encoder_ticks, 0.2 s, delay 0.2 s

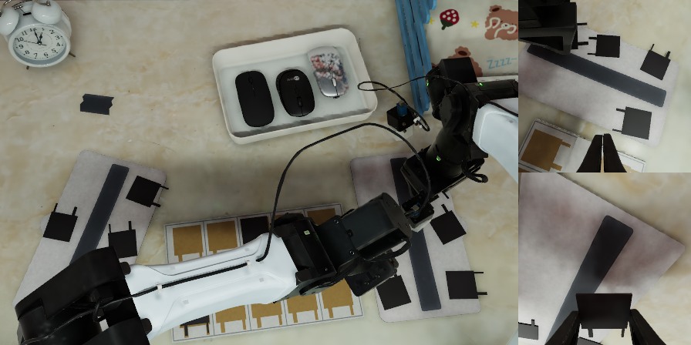R joints 7 108 75 -60 0 -27, 332 -265 54, -3 -1 -100, 54 -84 -1, 43. L joints -65 116 82 -20 -1 -3, 218 -168 86, 25 -54 -80, -88 -47 3, 0. Camera 10 13 868, 39 -1 -92, 0 -100 1
2126,3272,2904,1371,2049,1743,43,1306,3366,2986,1822,2040,2009,0

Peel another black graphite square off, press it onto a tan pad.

2248,3131,2783,1397,2044,1977,36,1344,3126,2748,1761,2036,1894,15
